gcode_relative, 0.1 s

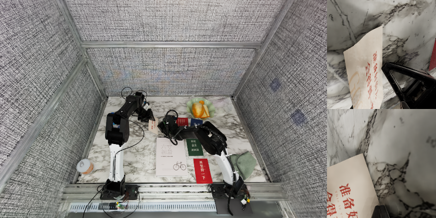R 433 92 11, 59 55 -60, -32 -52 -79, 0. L 437 148 74, -1 -50 -86, -2 -86 50, 40. Camera -128 68 889, 64 -1 -77, -1 -100 0

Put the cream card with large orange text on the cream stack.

T2 G91 G1 X0.5 Y-1.3 Z1.0 A0.0 B-0.1 C-0.1 S40.0
